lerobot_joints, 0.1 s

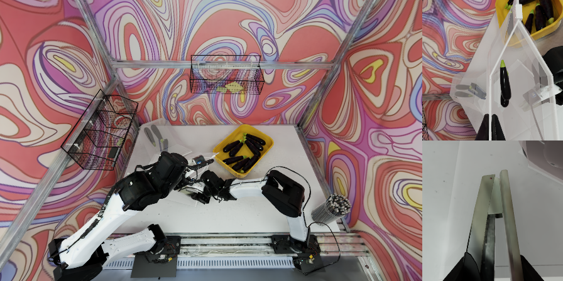R joints 60 117 66 5 -10 -10, 231 146 27, 20 67 -71, 96 -28 0, 54. L joints -51 54 75 -63 -28 29, 213 172 326, 77 -21 -60, -62 -47 -63, 1. Camera -137 73 892, 64 -1 -77, -1 -100 0
{"right_j1.pos": 59.9, "right_j2.pos": 117.0, "right_j3.pos": 65.9, "right_j4.pos": 4.7, "right_j5.pos": -9.9, "right_j6.pos": -10.3, "right_grip.pos": 60, "left_j1.pos": -51.3, "left_j2.pos": 54.2, "left_j3.pos": 75.2, "left_j4.pos": -63.4, "left_j5.pos": -27.9, "left_j6.pos": 29.1, "left_grip.pos": 1}

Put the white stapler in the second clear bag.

{"right_j1.pos": 59.9, "right_j2.pos": 117.0, "right_j3.pos": 65.6, "right_j4.pos": 4.3, "right_j5.pos": -9.6, "right_j6.pos": -9.9, "right_grip.pos": 42, "left_j1.pos": -51.3, "left_j2.pos": 54.2, "left_j3.pos": 75.2, "left_j4.pos": -63.4, "left_j5.pos": -27.9, "left_j6.pos": 29.1, "left_grip.pos": 0}
